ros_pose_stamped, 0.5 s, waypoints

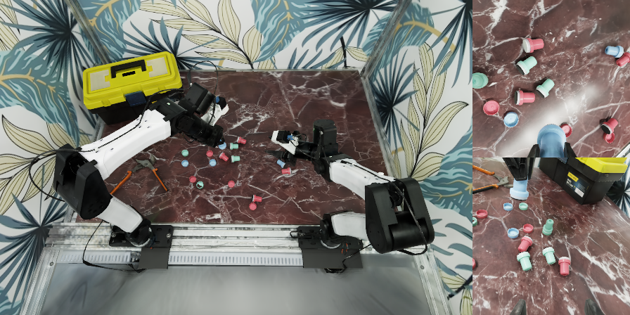R 273 -118 136, 37 86 -35, 92 -29 26, 43. L 272 51 167, 20 -43 -88, -52 -81 28, 17. Camera -159 -24 879, 46 2 -89, 1 -100 -2
right_pose: {position: {x: 0.2725, y: -0.1183, z: 0.1360}, orientation: {x: -0.616, y: -0.544, z: -0.516, w: 0.243}}
right_gripper: {position: 0.0435}
left_pose: {position: {x: 0.2720, y: 0.0509, z: 0.1670}, orientation: {x: 0.938, y: -0.245, z: 0.156, w: 0.188}}
left_gripper: {position: 0.0165}

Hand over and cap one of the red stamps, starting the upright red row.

right_pose: {position: {x: 0.2524, y: -0.1905, z: 0.0784}, orientation: {x: -0.626, y: -0.681, z: -0.322, w: 0.200}}
right_gripper: {position: 0.0443}
left_pose: {position: {x: 0.2712, y: 0.0848, z: 0.1088}, orientation: {x: 0.932, y: -0.323, z: 0.150, w: 0.062}}
left_gripper: {position: 0.0000}
